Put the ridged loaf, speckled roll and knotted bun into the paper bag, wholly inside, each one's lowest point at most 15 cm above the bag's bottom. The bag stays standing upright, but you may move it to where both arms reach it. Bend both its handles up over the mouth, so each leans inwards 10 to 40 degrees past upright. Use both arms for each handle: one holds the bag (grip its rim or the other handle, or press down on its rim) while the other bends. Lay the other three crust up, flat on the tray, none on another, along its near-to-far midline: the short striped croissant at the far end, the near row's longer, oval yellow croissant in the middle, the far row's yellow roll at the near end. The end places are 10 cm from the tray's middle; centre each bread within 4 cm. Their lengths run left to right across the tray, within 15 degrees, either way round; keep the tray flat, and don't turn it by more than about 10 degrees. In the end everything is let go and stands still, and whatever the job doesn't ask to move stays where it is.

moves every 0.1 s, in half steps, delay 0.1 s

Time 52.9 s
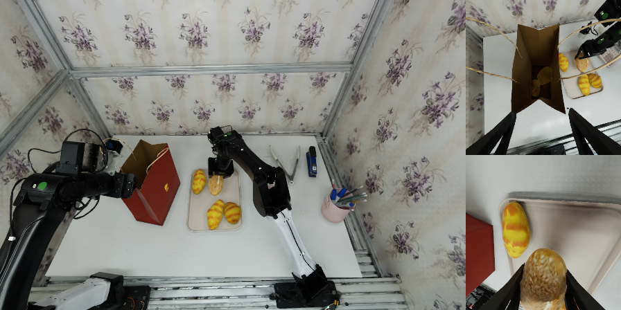C549 R488699392470595504595529510051 L426645349514576564598500479074

R467342440529550591490 L600470447569538461500
R457346438529556608490 L617472479551528449500
R446336444532558617490 L626480503533518439500
R443324450535558621490 L633488529515508427500
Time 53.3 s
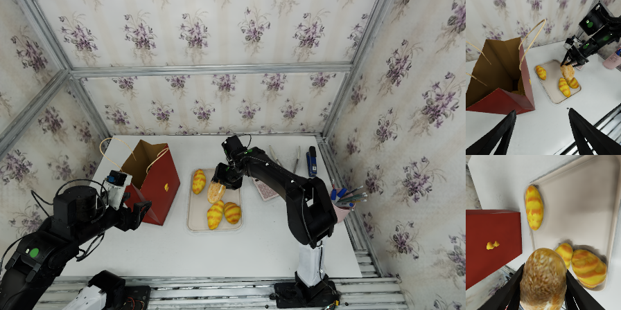C549 R491684373445581520581558489051 L441648337541553575590493456074

R444314452535558621490 L635490541506498420500
R455324469532550606490 L620478544504494421500
R470338486529544591490 L608470542505494425500
R485368511523534568490 L567448534510492441500
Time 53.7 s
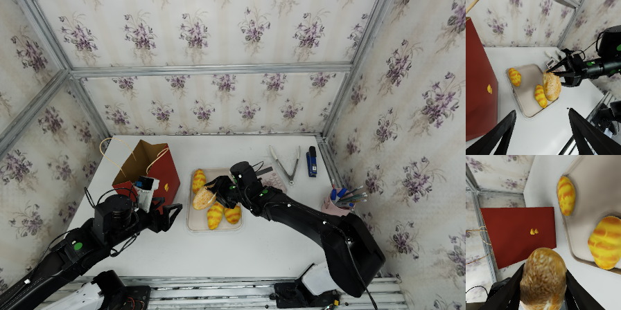C549 R484670359423548542543588480051 L462657340558543569582467453074

R498402522519524547490 L534436523513492456500
R504424523516516530490 L511434515515492468500
R505438517514512521490 L504444509513496478500
R506448511513508517490 L503456505511498484500
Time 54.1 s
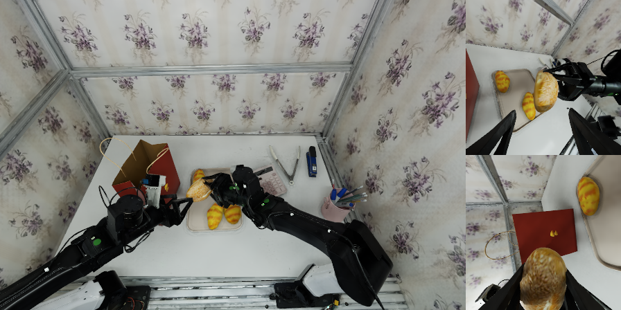C549 R482662360420532551525595480051 L468656343561534571577455455074

R504452509513506515490 L502462502509498487500
R505456505514504513490 L500468502508498489500
R504466503511502508490 L500480502505500493500
R502480502507502505490 L500488500
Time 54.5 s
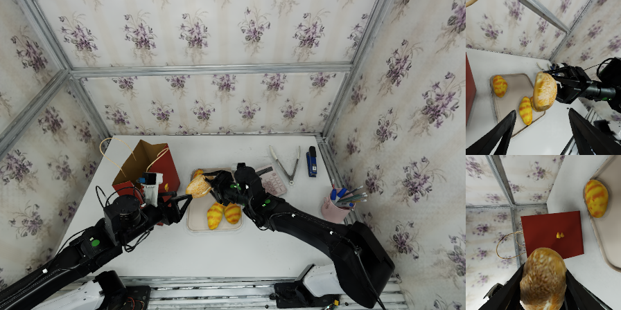C549 R482657361420526555520597483051 L468652344562528573575452455074

R500494502 L502496500
hold
R500506500
R500506500
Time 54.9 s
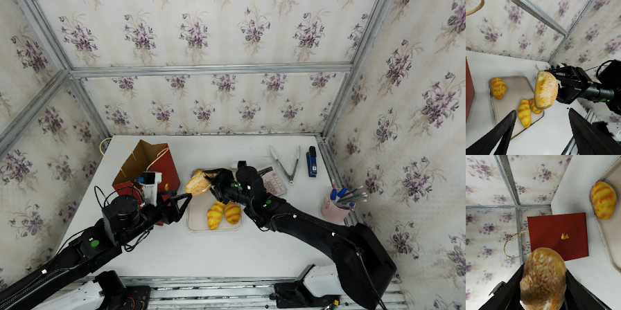C549 R482655362420522556517597486051 L469650344563526573574452454074

R500506500
R500506500
R500506500
R500506500
R500506500
R500506500
R500506500
R500504500
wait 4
L521504516
L542508533
L549506542
L547500540
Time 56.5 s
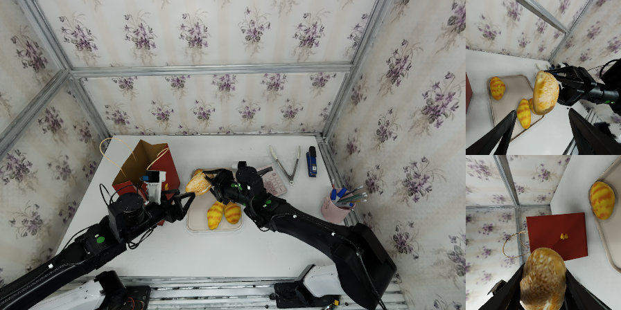C549 R483656362420523556518597485051 L472653346563530572575452455074

L534486533507498493500
L529466530513498488500
L520466524510496490500
L509472514508496491500
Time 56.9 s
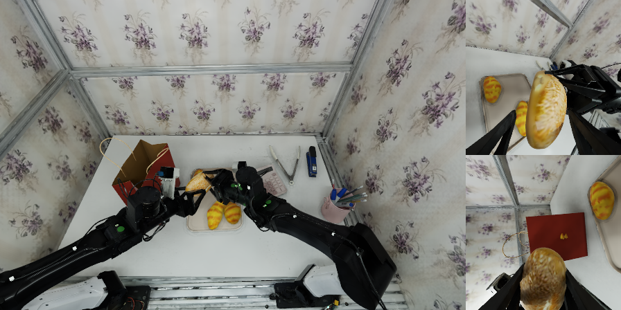C549 R483656362420523556518597485051 L478657351563532571575453455074

L503474507507498493500
L501476506505496495500
L501478504505496495500
L501480504505498495500
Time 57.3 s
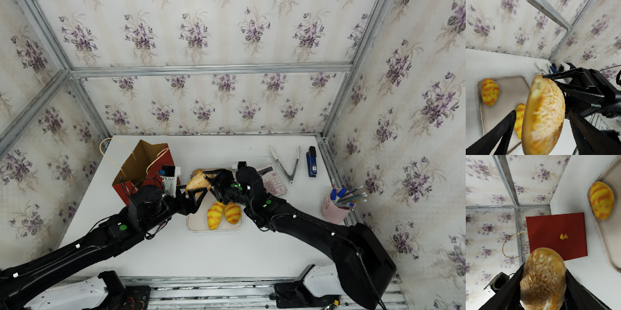C549 R483656362420523556518597485051 L479656352563530572575452454074

L499486504505498497460
L499492504502498498460
L497494504502498498465
L497496504500498498483
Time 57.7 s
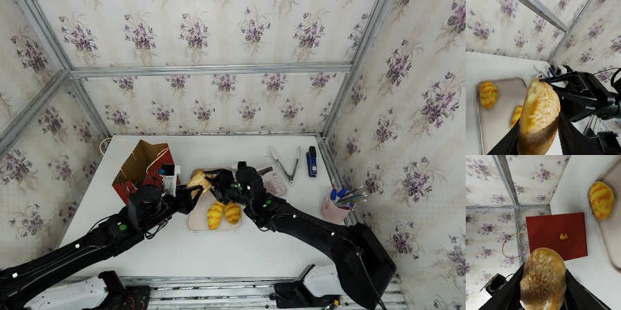C549 R482656362420523556518597485051 L479654352563528572574452453038

L497496504500498498483
L498496502500498500483
L498496502
L498496502
L498496502
hold
R500500500500500500528
R500502500498500498528
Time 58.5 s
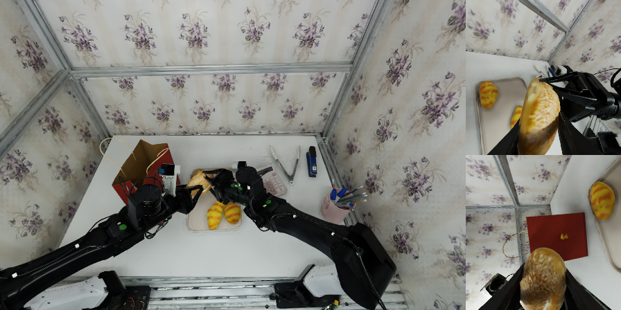C549 R482656362420523556518597485055 L479654352563528572574452454038

R531492478498500498518
R560482457 L501506496
R579476442500498498500 L501508496
R582484439499496496500 L503508496
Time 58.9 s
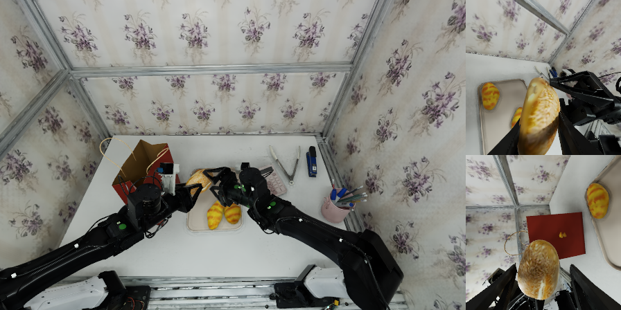C549 R487654359421523557518597485077 L479653353562527574575452455037

R550520455490492480500 L491468494505502507490
R523556466481488462500 L479430494512500513490
R496594481470482437500 L463378493522500521490
R484602491467480420500 L449350492527498528490
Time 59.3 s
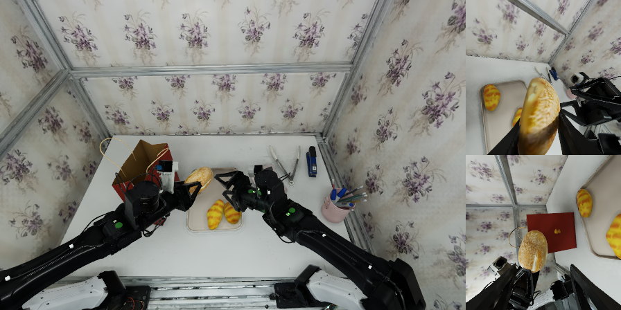C549 R495654353423532555528595483077 L478646352562526574576455453037

R477614493464476407500 L432378493525492536490
R480628486462474396500 L422420494518486540490
R489632485461474390500 L399476494513478546490
R497628483461476388500 L383500495511470547490
